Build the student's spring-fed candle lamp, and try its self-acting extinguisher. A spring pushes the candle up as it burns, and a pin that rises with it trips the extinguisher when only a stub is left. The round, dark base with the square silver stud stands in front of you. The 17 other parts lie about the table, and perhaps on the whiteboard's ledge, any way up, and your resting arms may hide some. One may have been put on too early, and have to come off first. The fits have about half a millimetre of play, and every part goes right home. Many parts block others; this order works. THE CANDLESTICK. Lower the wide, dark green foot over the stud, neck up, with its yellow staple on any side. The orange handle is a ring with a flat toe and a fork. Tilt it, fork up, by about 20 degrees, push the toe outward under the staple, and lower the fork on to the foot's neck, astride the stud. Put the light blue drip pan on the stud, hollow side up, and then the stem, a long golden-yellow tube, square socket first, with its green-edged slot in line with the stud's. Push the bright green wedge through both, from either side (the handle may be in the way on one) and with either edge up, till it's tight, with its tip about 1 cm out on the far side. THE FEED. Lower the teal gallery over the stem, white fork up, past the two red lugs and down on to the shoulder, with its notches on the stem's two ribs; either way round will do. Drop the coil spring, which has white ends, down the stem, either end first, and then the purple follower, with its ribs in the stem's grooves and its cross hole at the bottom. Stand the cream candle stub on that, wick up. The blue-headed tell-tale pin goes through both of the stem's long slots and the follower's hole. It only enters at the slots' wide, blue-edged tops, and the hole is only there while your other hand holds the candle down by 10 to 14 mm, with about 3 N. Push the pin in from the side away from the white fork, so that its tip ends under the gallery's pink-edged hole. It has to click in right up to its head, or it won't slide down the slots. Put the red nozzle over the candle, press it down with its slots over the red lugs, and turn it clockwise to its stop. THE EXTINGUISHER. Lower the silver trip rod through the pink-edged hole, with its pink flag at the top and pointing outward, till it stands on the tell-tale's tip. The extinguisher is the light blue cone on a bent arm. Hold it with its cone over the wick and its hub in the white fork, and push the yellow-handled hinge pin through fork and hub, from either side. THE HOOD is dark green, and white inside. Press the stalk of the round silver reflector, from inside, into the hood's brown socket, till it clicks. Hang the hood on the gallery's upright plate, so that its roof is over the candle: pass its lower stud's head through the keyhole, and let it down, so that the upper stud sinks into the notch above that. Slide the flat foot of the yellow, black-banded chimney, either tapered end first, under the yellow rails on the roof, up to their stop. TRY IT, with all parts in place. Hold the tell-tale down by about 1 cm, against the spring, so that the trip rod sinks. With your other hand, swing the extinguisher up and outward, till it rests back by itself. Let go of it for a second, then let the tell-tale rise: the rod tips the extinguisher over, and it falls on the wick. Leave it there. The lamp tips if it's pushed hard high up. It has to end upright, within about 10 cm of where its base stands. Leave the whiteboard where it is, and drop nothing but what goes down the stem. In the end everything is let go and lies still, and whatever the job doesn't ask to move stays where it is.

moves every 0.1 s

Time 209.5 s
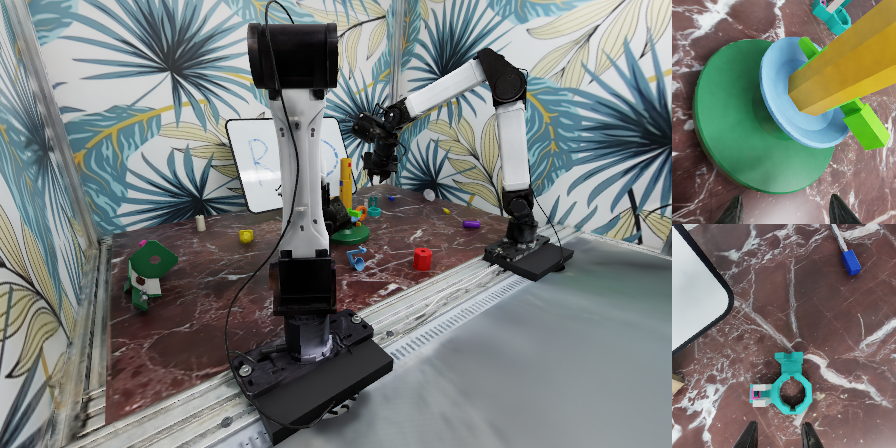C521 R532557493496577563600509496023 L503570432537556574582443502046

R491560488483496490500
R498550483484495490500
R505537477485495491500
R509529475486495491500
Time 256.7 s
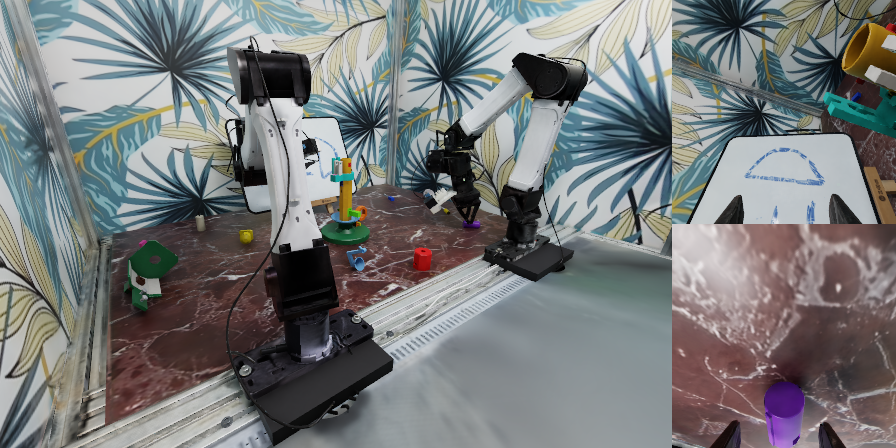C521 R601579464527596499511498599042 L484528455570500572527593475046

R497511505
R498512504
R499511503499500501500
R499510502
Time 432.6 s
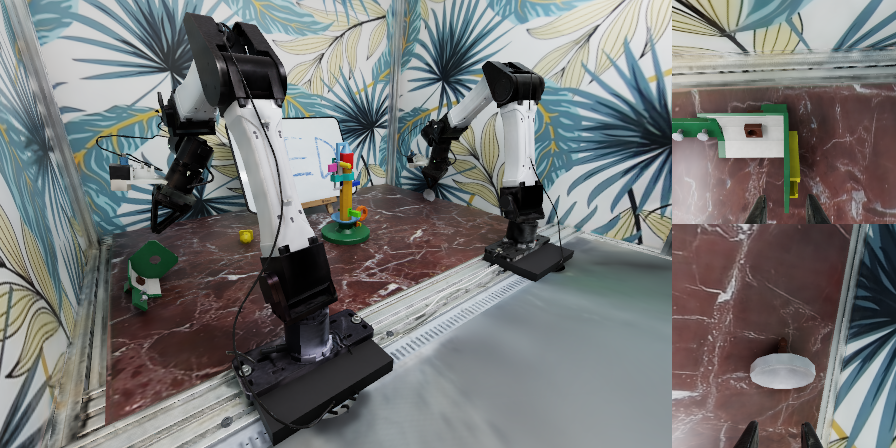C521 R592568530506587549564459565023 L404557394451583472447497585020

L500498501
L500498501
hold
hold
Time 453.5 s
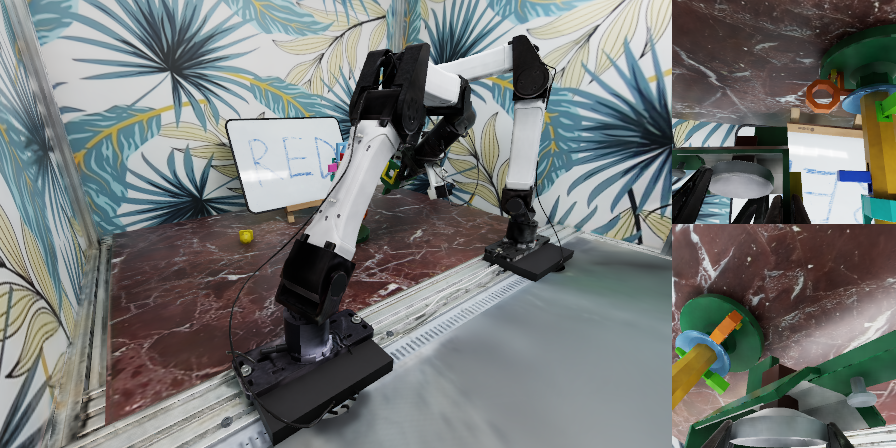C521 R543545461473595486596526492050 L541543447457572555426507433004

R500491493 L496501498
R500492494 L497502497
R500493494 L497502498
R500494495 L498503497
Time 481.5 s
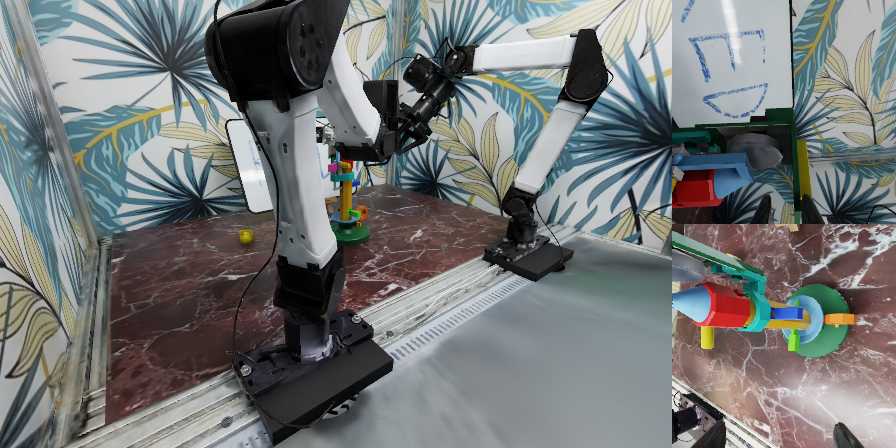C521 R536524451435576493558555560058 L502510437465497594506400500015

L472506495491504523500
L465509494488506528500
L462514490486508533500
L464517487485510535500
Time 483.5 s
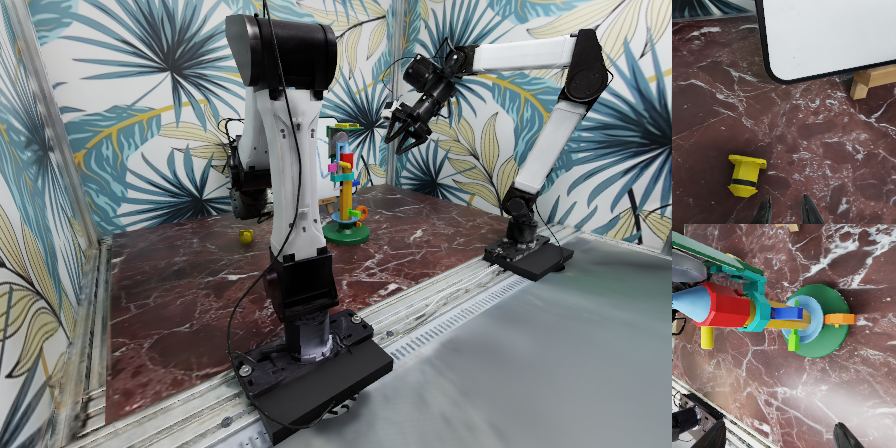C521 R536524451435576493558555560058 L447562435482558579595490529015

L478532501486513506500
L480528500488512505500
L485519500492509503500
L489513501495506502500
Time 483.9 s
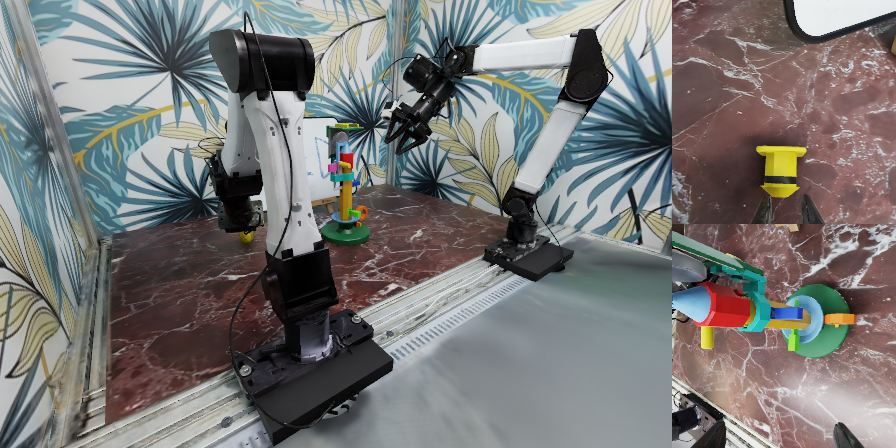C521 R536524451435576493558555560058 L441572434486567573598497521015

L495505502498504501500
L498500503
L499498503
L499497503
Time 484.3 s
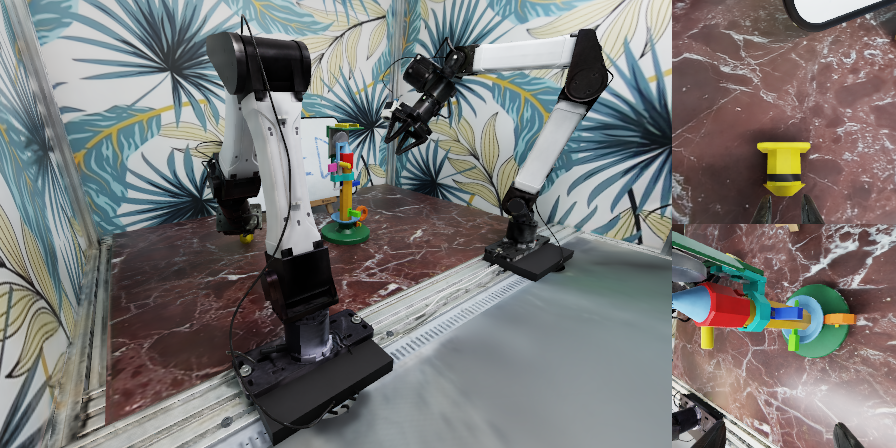C521 R536524451435576493558555560058 L440574434488568573598498518015

L498497503
L498497503
L498498502
hold
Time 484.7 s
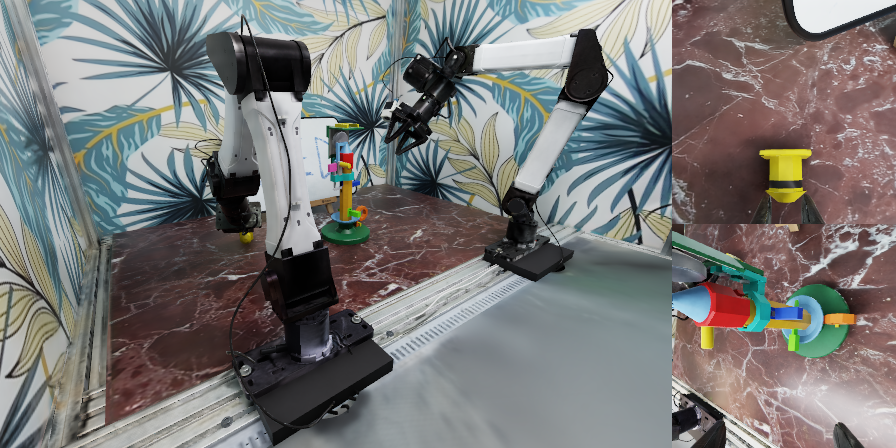C521 R536524451435576493558555560058 L440573435488567573598498518015

hold
hold
hold
hold
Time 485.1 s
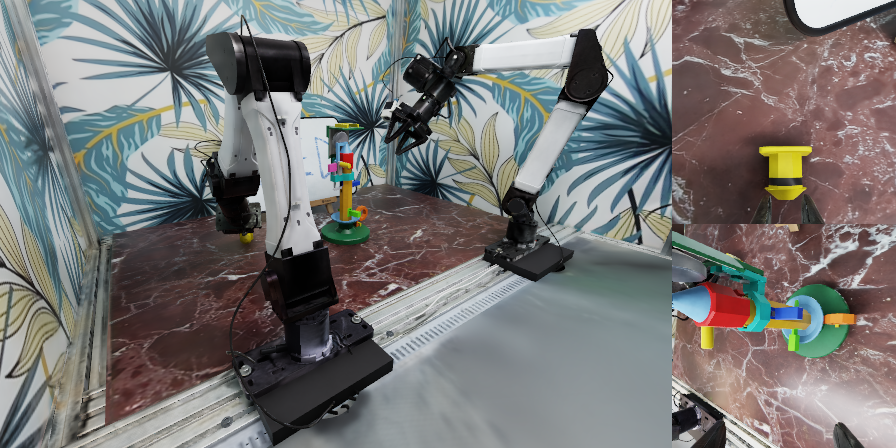C521 R536524451435576493558555560058 L440573435488568573598498518015

hold
L500499501500500500540
L500499501500500500540
L500499500500500500522
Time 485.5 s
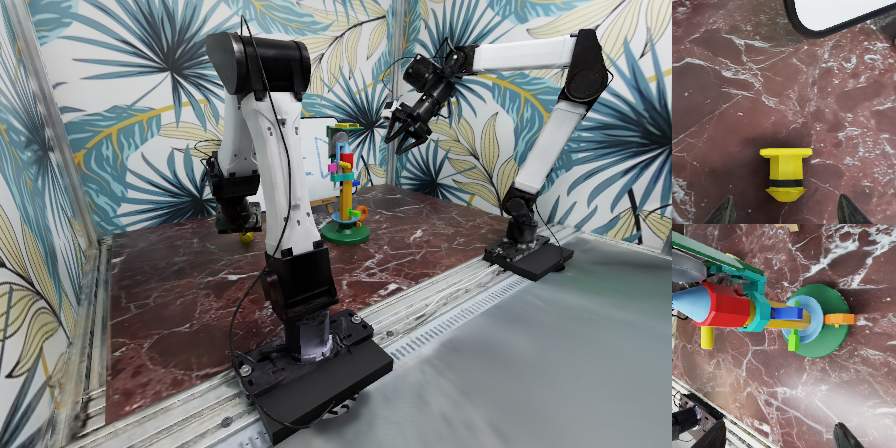C521 R536524451435576493558555560058 L440573435488568573598498518055

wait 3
L500502502
L499503504
L499506508
L498507511
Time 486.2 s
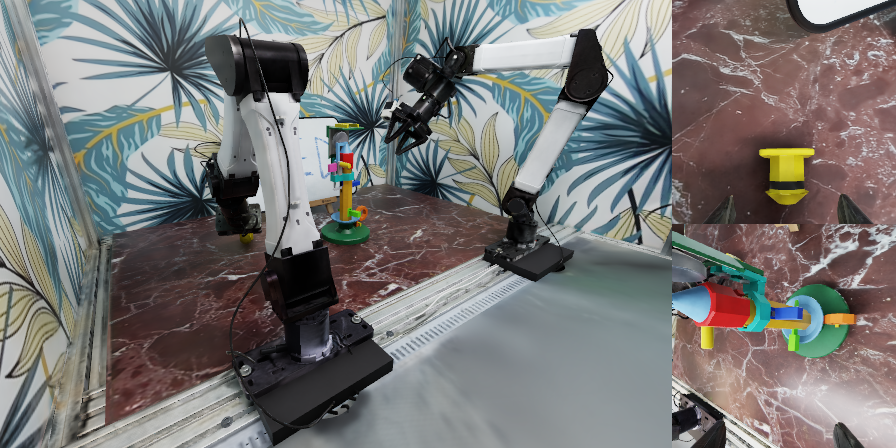C521 R536524451435576493558555560058 L440575435489569572598497518055

L498507514
L497506516503499501500
L496504517503499502500
L497503517503499502500
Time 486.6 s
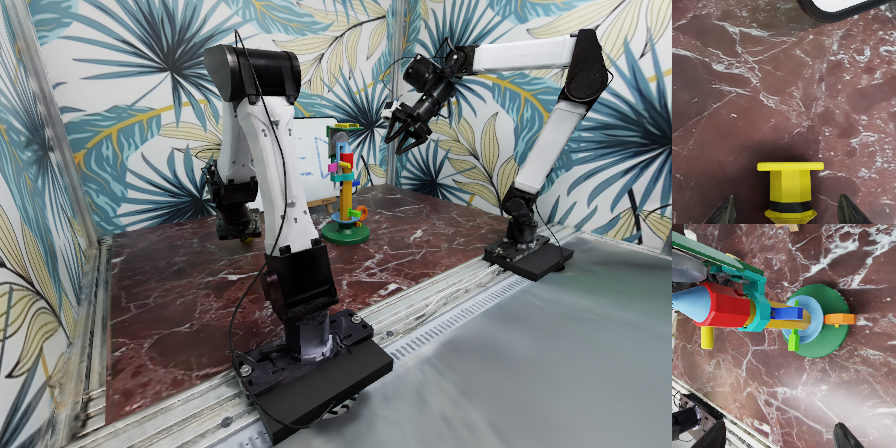C521 R536524451435576493558555560058 L439579438490570571598496518055

L497500514503499502500
L497500513503498502500
L497501511502498502500
L497502512502498502500
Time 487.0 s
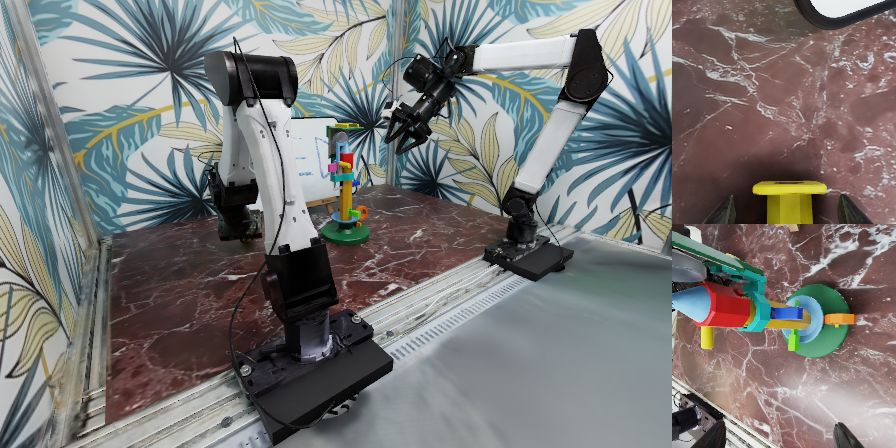C521 R536524451435576493558555560058 L438580440490569572598496518055

L497501510502498502500
L498501510
L498502509
L498501508
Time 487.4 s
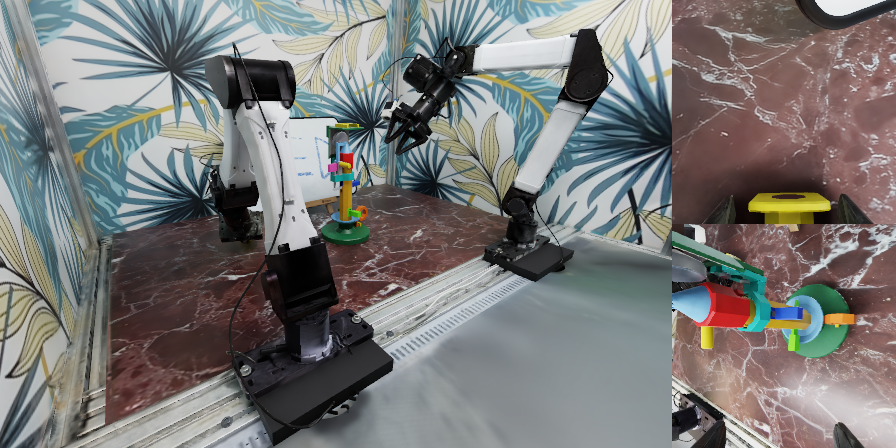C521 R536524451435576493558555560058 L438582442490569572598496518055

L498499507
L498497506
L498496506
L498496506
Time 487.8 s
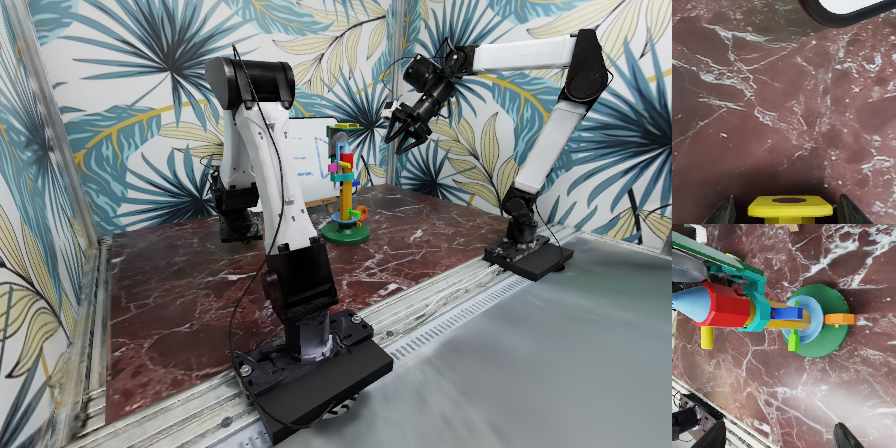C521 R536524451435576493558555560058 L438582442489569572598497518055

L499497505
L499497505
L499499502
hold
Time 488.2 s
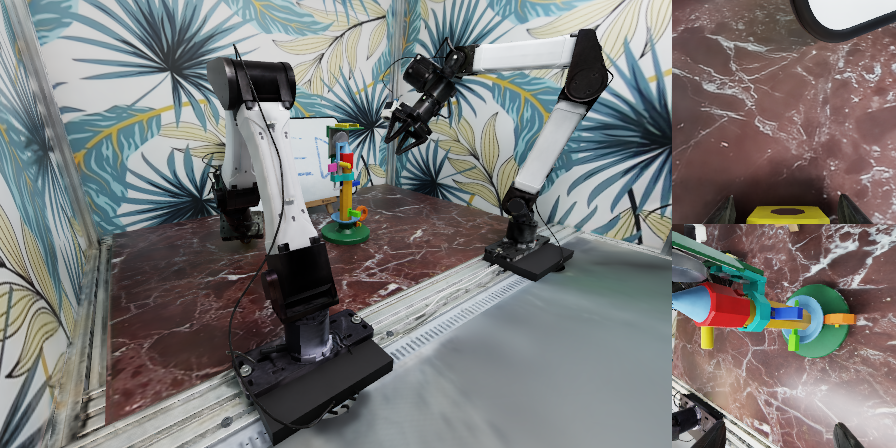C521 R536524451435576493558555560058 L438581444488568573598498519055

hold
hold
hold
hold
L500501499499501499460
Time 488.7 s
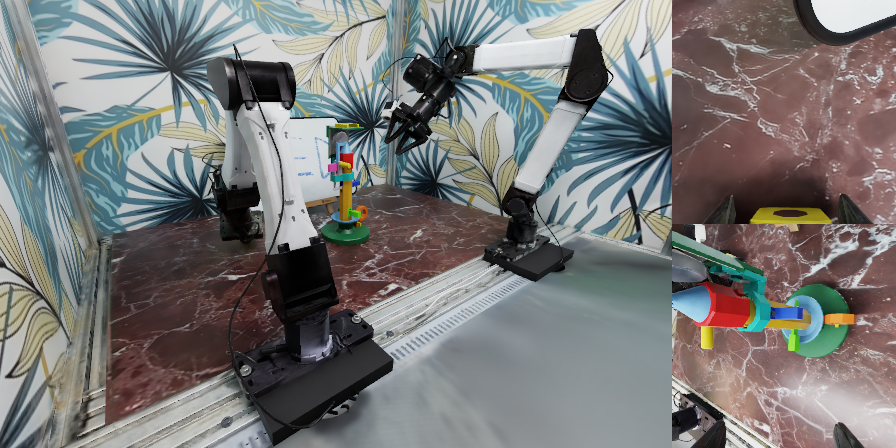C521 R536524451435576493558555560058 L438581444487567573598498519055

L500501499499501499460
L501501500499501499463
L502501500499501499466
L502501499499501499466
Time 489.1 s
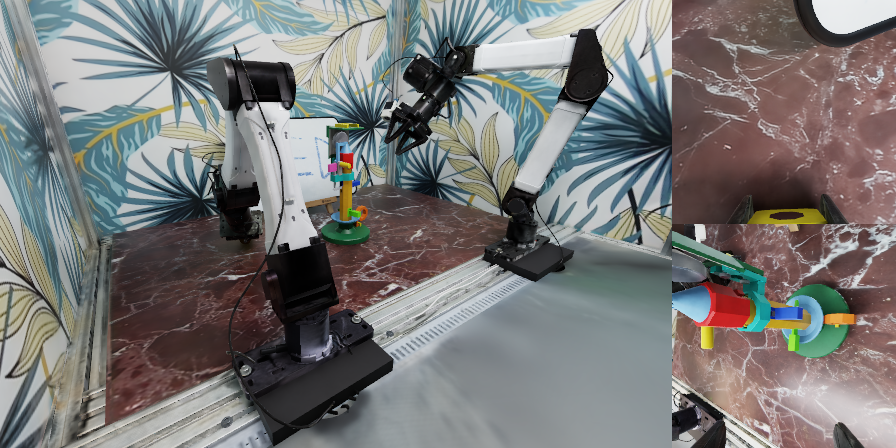C521 R536524451435576493558555560058 L437581444487567573598498519035

L501501499499501499466
hold
L502501500
L502501500
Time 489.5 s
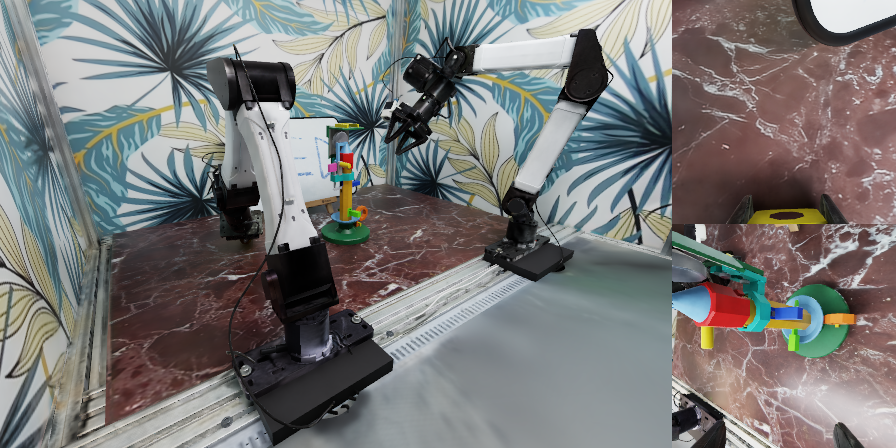C521 R536524451435576493558555560058 L438581444488568572598497519035

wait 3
L501498499
L501495499
L503490496498502500490
L506484494496503500490
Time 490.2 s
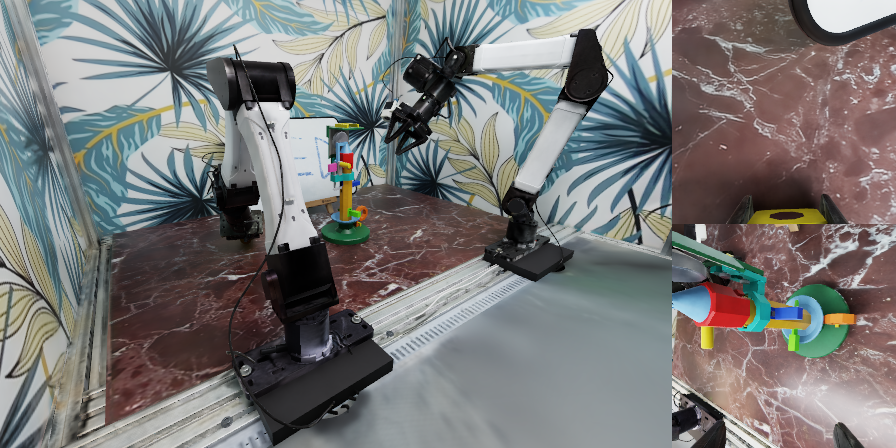C521 R536524451435576493558555560058 L438581444489569572598497518035

L518482486492511500490
L529479480489518502490
L544480470487530503490
L558484463486539503490
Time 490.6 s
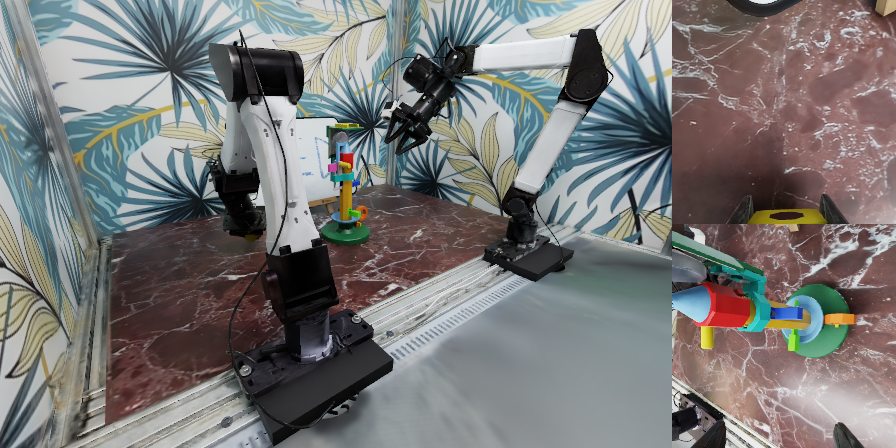C521 R536524451435576493558555560058 L446578437501577564600498501035

L569488455487547502490
L574490448489551501490
L576491446493554499490
L577492445496555496490
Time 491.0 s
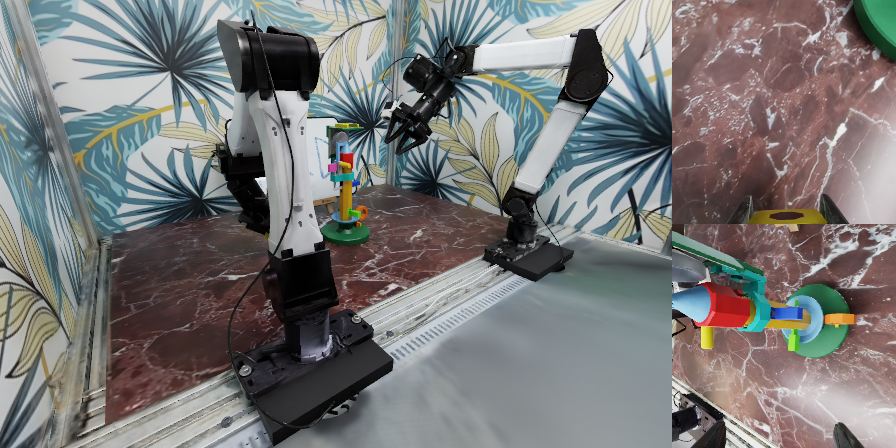C521 R536524451435576493558555560058 L463574427523583551592499460035

L579495449500558493490
L579496452504560489490
L573497460508556487490
L565499468510551485490
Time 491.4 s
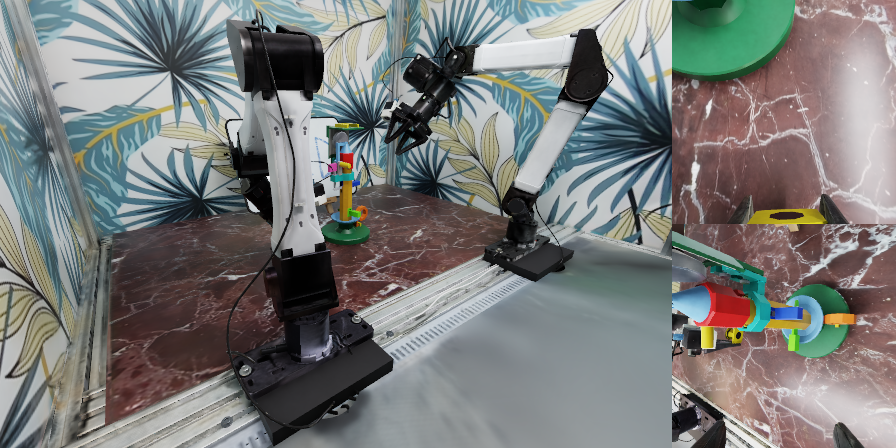C521 R536524451435576493558555560058 L486574414555579528550496414035

L550503479510540486490
L538503486510530488490
L524505491507518491490
L516507493504510493490
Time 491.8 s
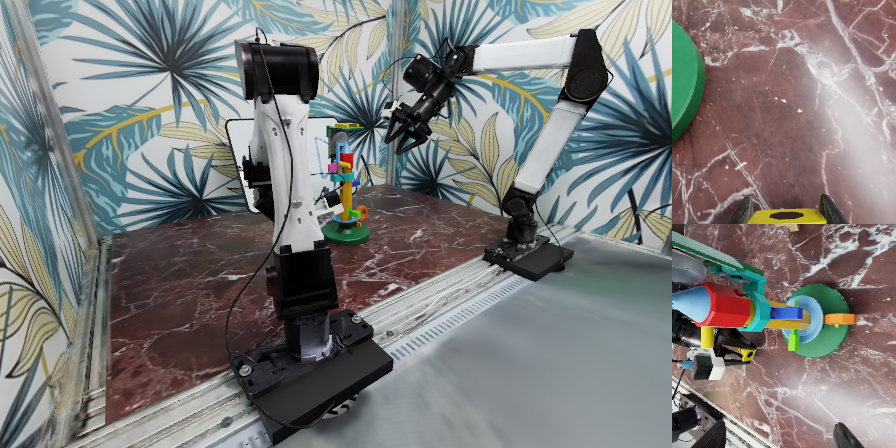C521 R536524451435576493558555560058 L496578410568572515522500403035

L510508493501505495490
L508508493500503496490
L508506492499502496490
L509505490497501495490
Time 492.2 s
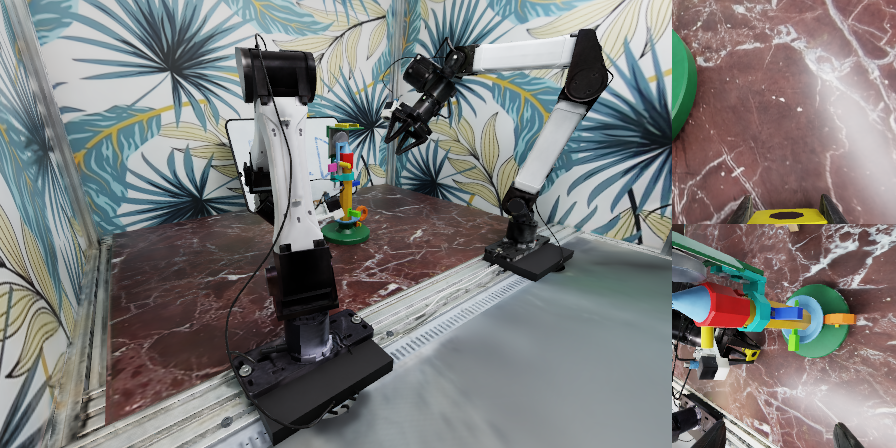C521 R536524451435576493558555560058 L496580410569571515519502402035

L509503489497501495490
L509502489497501495490
L509501489497501496490
L508500489497500496490
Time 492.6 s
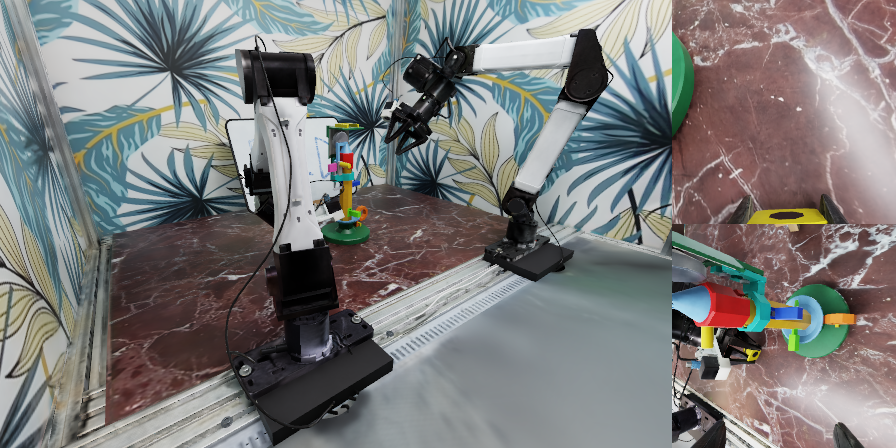C521 R536524451435576493558555560058 L496581410569571515519502402035

L508500489496500496490
L508500489496500496490
L507499492497500496490
L505499493497500497490
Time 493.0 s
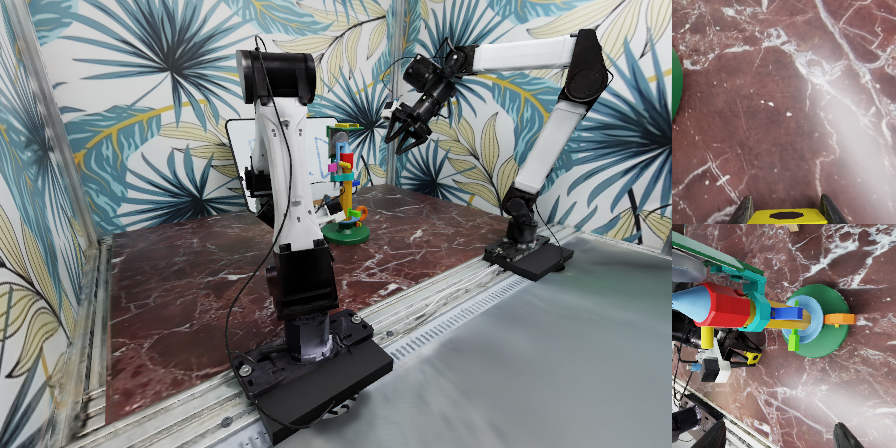C521 R536524451435576493558555560058 L498581409571570514519500402035

L503499495
L502499497
L501500498
hold
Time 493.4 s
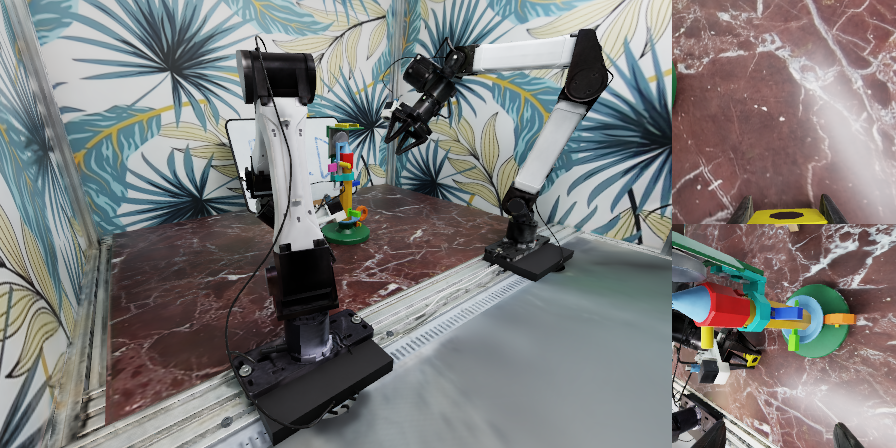C521 R536524451435576493558555560058 L498581408572569512519498402035

hold
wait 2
L500500500500500500516
L500500500500500500516
L500500500500500500514
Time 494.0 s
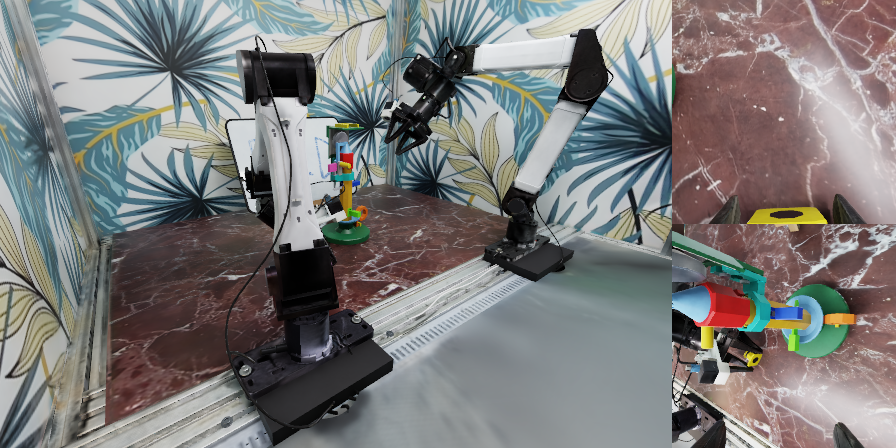C521 R536524451435576493558555560058 L498581408572569512519498402050

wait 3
L497498499
L495495498
L490490497
L485485497
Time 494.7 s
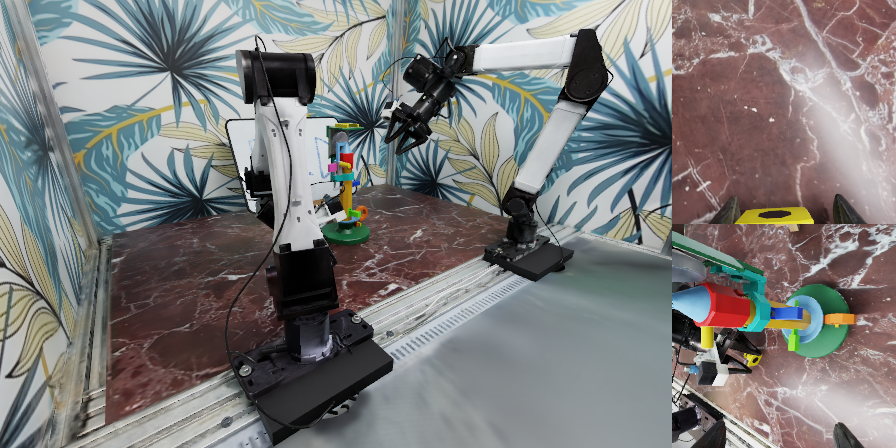C521 R536524451435576493558555560058 L498580406573568510518495402050

L481482500
L480480502503500502500
L487482499500499502500
L491483495497498501500
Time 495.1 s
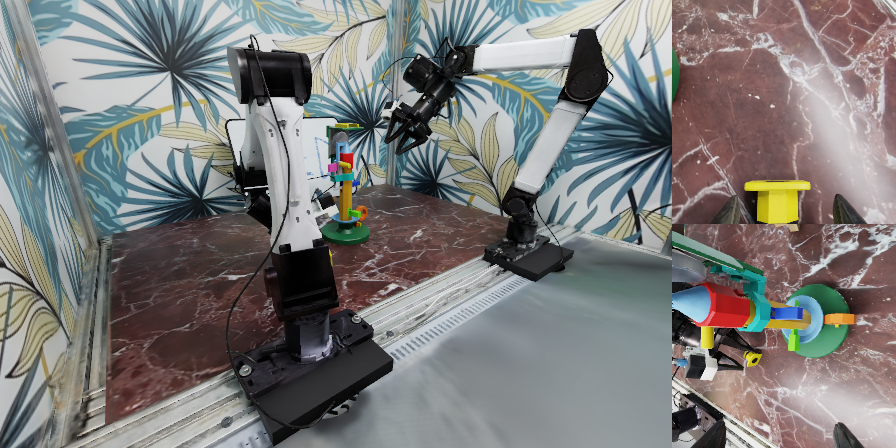C521 R536524451435576493558555560058 L495577405573567510519493402050

L493479488491494502500
L492475484486489502500
L491472481480482504500
L490473478475477505500
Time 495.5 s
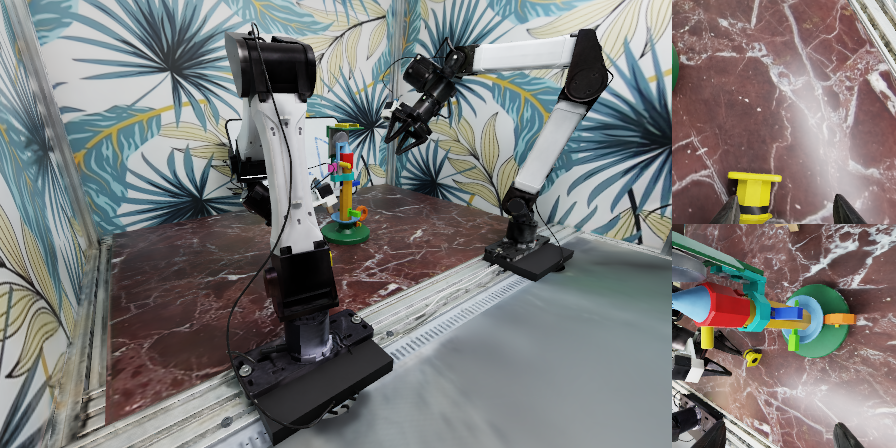C521 R536524451435576493558555560058 L494570401573568509529482406050

L491481481471472506500
L491489484468469506500
L490498491465466506500
L490503495464464506500
